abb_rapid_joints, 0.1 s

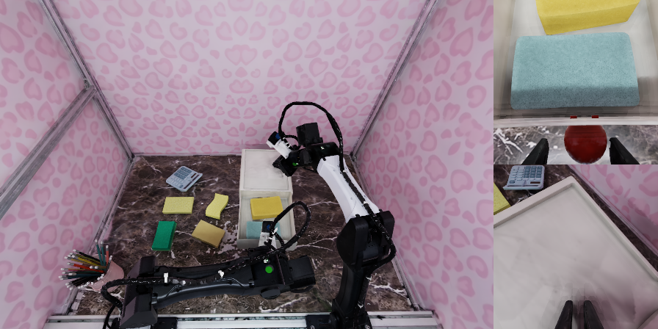R joints 12 112 112 -52 -24 -32, 484 -132 238, 45 53 -72, 79 -62 4, 11. L joints -80 109 101 -71 -39 -73, 171 -71 186, 63 -2 -78, -6 -100 -2, 52. Camera -78 -12 896, 65 -1 -76, -1 -100 0
T_ROB_R: MoveAbsJ [12.3,112.4,112.2,-51.7,-24.2,-32.3], vmax, fine, tool0;
T_ROB_R: g_MoveTo 11.1;
T_ROB_L: MoveAbsJ [-80.5,109.2,100.7,-70.9,-38.7,-72.9], vmax, fine, tool0;
T_ROB_L: g_MoveTo 51.5;

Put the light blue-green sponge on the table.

T_ROB_R: MoveAbsJ [12.6,114.6,122.7,-63.4,-25.9,-36.3], vmax, fine, tool0;
T_ROB_R: g_MoveTo 18.7;
T_ROB_L: MoveAbsJ [-85.0,104.9,97.4,-74.5,-42.4,-78.0], vmax, fine, tool0;
T_ROB_L: g_MoveTo 55.3;
